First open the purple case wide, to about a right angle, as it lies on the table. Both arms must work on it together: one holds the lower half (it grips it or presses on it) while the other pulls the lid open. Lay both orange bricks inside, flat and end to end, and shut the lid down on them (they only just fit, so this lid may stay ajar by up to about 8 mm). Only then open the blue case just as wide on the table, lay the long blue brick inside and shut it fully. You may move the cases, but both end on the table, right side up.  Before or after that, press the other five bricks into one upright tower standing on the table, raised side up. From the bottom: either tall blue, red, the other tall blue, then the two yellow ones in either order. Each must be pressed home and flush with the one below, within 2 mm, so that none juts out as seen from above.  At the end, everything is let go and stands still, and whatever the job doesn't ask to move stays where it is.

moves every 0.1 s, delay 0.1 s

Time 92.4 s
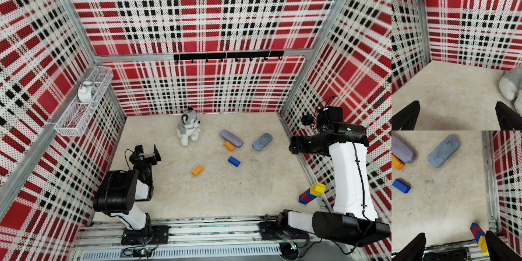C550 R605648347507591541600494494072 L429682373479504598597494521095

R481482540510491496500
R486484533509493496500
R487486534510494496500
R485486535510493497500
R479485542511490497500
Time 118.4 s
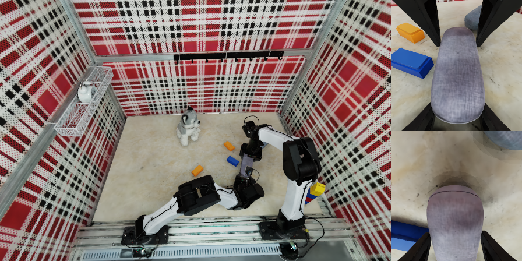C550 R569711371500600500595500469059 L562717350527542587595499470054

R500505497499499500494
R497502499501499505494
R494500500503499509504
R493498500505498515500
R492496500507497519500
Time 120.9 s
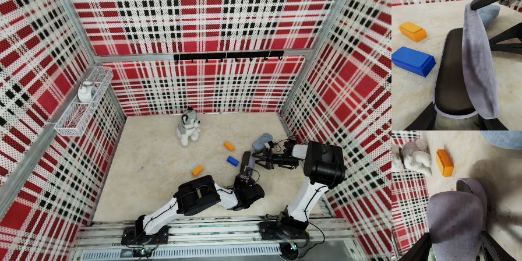C550 R576706369414542529540591487059 L562718350526542587596499472051

R497498495504498517500 L503499500
R497500496503498512500 L502499500
R495497496501498507517 L502499501
R494494497500498504517 L502499500
R494493497499498503512 L502499500
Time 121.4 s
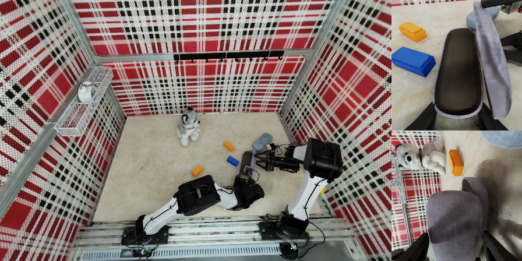C550 R577706368408526531525596493069 L562718350526542587596499471051

R495493499498499504500
R500491490494499505500
R503490484491498506500
R504489483490498507500
R509491489493499505500
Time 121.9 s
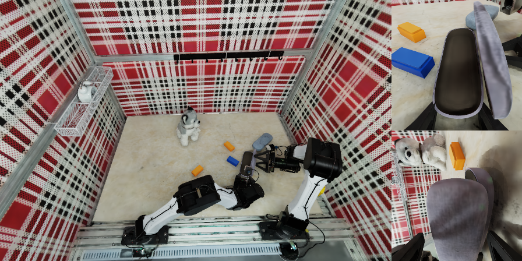C550 R577705366407525528524597492075 L562718350527542587596499471051

R510491493497500503500
R510491497
R509492499500500501500
R508494500
R508495500499500501500
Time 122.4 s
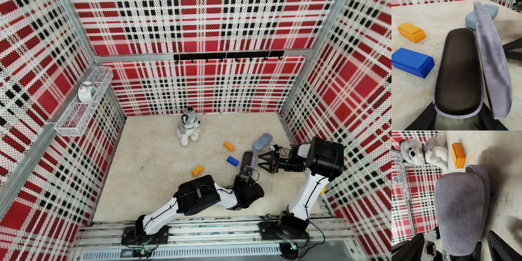C550 R581704364407525528523597493075 L562718350527542587596500470051

R508495501499501501500
R508494500
R505495500
R503495500497500502500
R500496500497500503500
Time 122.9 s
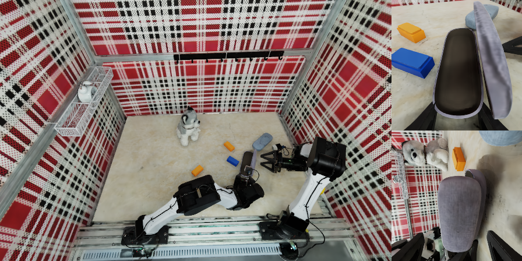C550 R584703365408525529525597496075 L562718350527542587596500470051

R500496500496500503500
R500496500496500503500
R500496500496500503500
R500497500496501502500
R499498499497501502500
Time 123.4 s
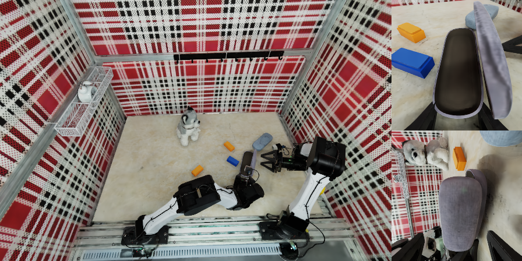C550 R585703365407524528524597495075 L562718350527542587596500470051

hold
hold
hold
hold
hold
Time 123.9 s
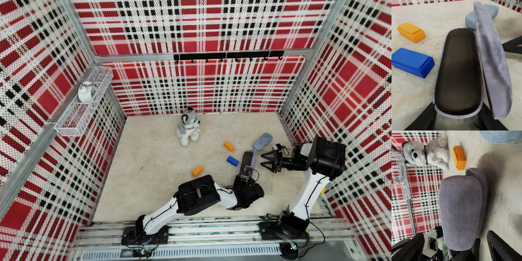C550 R584703365407524528523597493075 L562718350527542587596500470051

R501485497499499500500
R502471495498498499500
R503468497501494492494
R504469501506490484494
R502475503508488479488
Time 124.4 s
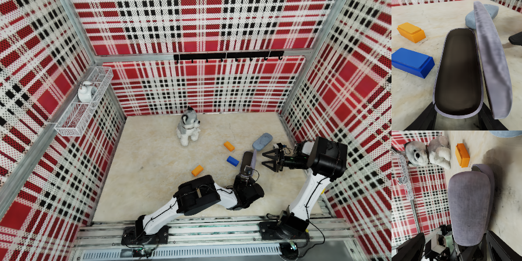C550 R585697365407526526524597490071 L562718350527542587596500470051

R500482503507487477489
R497486502505487476490
R497487504505487475495
R498488506506488474500 L500500500500500500527
R499489509507489473500 L500500500500500500527
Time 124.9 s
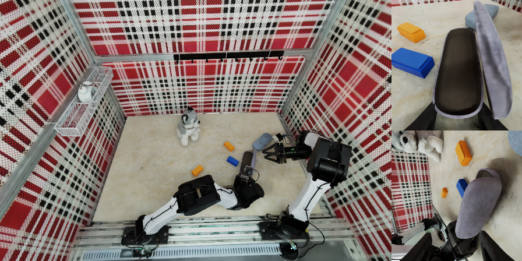C550 R585691366413546516547588502056 L562718350527542586595500470056

R494493513507489473500 L499500501500499500517
R490496518507488473500 L498500501
R487498523507487472500 L494492490
R486499526508487472500 L489485479
R485500528509489472500 L482474475500498501500
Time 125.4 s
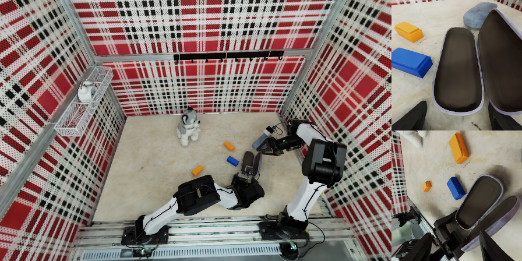C550 R579689370427569504568571517056 L562718349528544586595501469077

R485503529510490473500 L480463474500499501500
R485505531511491473500 L473462485497502503494
R485505535512492473500 L464468495494505506494
R485509536512493475500 L456482501491508510488
R485511535512493476500 L453492506490510512491
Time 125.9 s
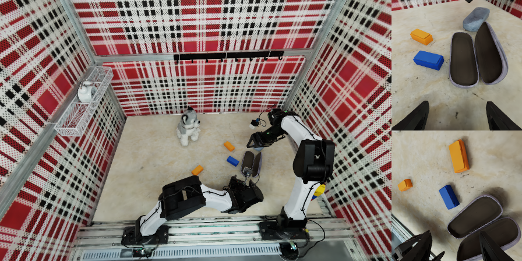C550 R569689378450586502581547535056 L554704340531549581593502464070

R490510530511495480500 L462500505491509511495
R490514531510495481500 L463503503492511510500
R487517533509494481500 L464503502492512509500
R486518533509494482500 L463503501492512508500
R482518532509493483500 L462499505492512507494
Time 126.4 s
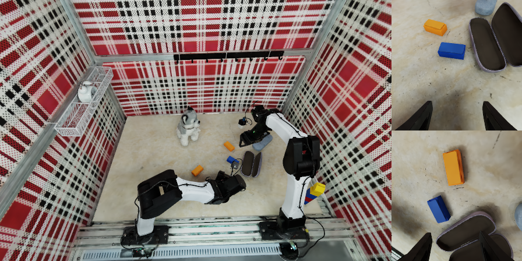C550 R561695384470595502585526547056 L537702342532563571589506454063

R482516531510493483500 L462499504493514505494
R482512533511494484500 L462502502493515505500
R481509530511494488500 L461504502493516504500
R481505527511495491500 L463504502493517503500
R482502526511495493500 L463505501494517502500
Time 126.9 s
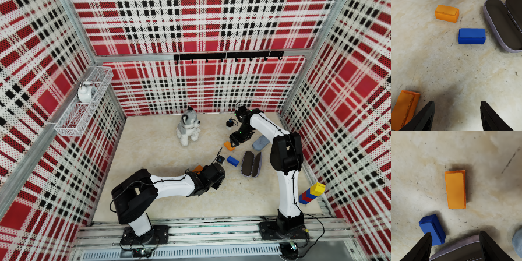C550 R553702390485599504582510557056 L520701345537572559582505443058

R487499523510497495500 L463505501495516501500
R492498520509498496500 L464506501496516500500
R496498516507500497500 L467507502496515499500
R498497516507500498500 L476506501498513499500
R497498515507500499500 L483506500499511499500
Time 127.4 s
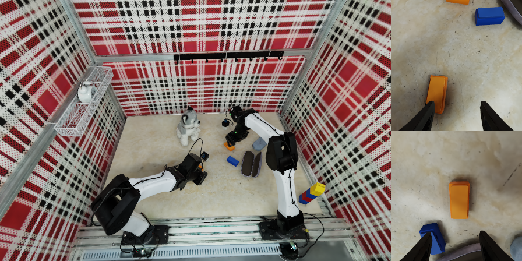C550 R549702393489599507580505560056 L500703349544576548574500433058

R497498514506500499500 L487505500500508500500
R497498513505500499500 L487504502501505500500
R497498509504500499500 L487504504502503500500
R498499505 L489503503502503500500
L491503503
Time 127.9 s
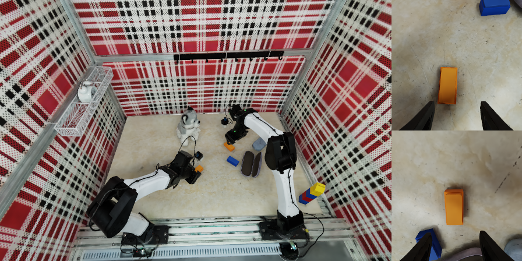C550 R549702396490599512580501560056 L495704349545577545571499430058

L493502503
L493502503
L492502503502501500500
L493502503
L496501502
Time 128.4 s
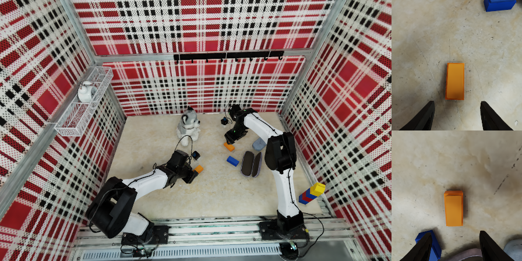C550 R548702396490599513580500560056 L492705350545577544571499429058

L498502501
hold
hold
hold
hold
